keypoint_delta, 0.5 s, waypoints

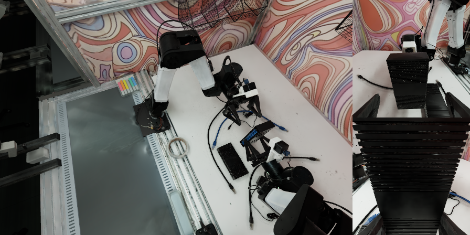R 299 604 225, -37 4 93, 93 7 37, 67. L 272 545 287, 38 2 -93, -92 -5 -38, 90. Camera 710, 0 88 47, 100 0 0

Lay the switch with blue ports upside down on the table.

R498495499507498503485490496 L499496501496501499505496502
